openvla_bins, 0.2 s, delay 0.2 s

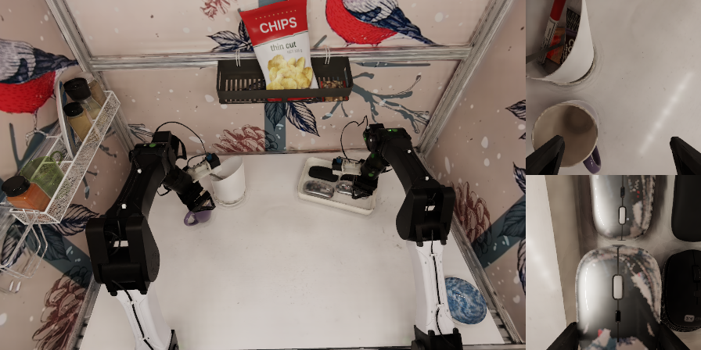R 313 46 998, -18 60 78, 32 -71 62, 57. L -171 63 869, 44 43 79, 56 56 -62, 86. Camera 871, -2 -65 -76

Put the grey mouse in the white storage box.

127 139 139 127 129 127 95 128 128 128 128 128 128 255
